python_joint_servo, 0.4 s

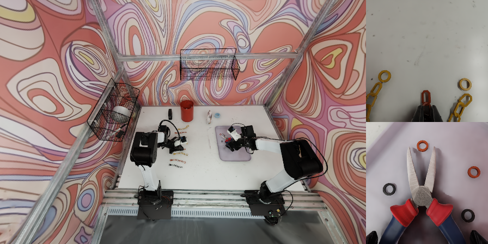R joints 12 93 40 -5 -13 -20, 342 -196 21, 47 32 -82, 57 -82 0, 89. L joints -5 106 52 -27 44 76, 304 157 14, 5 -70 -71, -100 -9 1, 9. Camera -154 115 880, 63 3 -78, 0 -100 -4
right.servo_j([0.202, 1.615, 0.695, -0.081, -0.223, -0.347])
right.gripper.move(0.089)
left.servo_j([-0.090, 1.846, 0.904, -0.463, 0.769, 1.329])
left.gripper.move(0.009)

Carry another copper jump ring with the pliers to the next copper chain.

right.servo_j([0.205, 1.594, 0.708, -0.116, -0.225, -0.346])
right.gripper.move(0.074)
left.gripper.move(0.005)
